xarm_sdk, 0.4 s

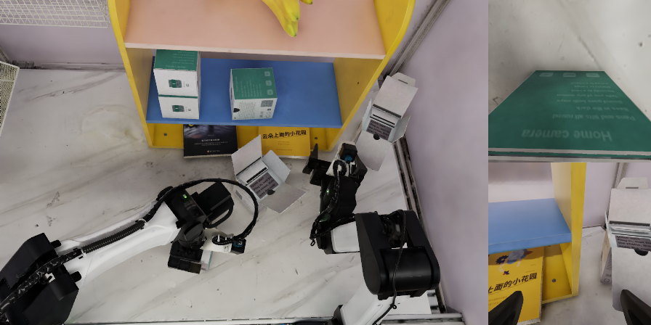R 422 -325 102, 96 -23 -19, -24 -97 -2, 94. L 204 23 69, 1 -6 -100, -97 23 -2, 94. Camera -4 -15 950, 42 -8 -90, -3 -100 8
right.set_servo_cartesian([421.8, -324.7, 101.7, -173.5, -79.1, -19.9])
right.set_gripper_position(850)
left.set_servo_cartesian([204.2, 22.7, 68.8, -178.8, -3.1, -103.4])
left.set_gripper_position(846)

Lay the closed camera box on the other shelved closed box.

right.set_servo_cartesian([421.8, -324.6, 101.8, -173.4, -79.1, -20.1])
left.set_servo_cartesian([200.1, 21.4, 63.8, -180.7, -3.9, -103.5])
left.set_gripper_position(734)
